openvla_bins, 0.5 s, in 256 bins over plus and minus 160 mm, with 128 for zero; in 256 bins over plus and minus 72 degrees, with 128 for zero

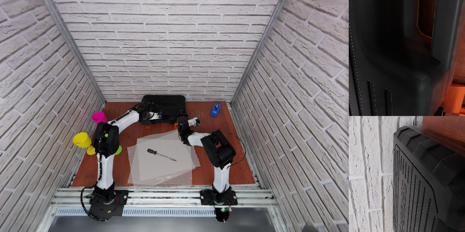R 53 1 976, -3 -57 82, 1 82 57, 77. L -198 9 1028, 2 10 100, 1 100 -10, 81. Camera 891, 1 -63 -78

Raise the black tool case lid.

128 128 128 128 128 128 211 127 112 141 130 128 128 216
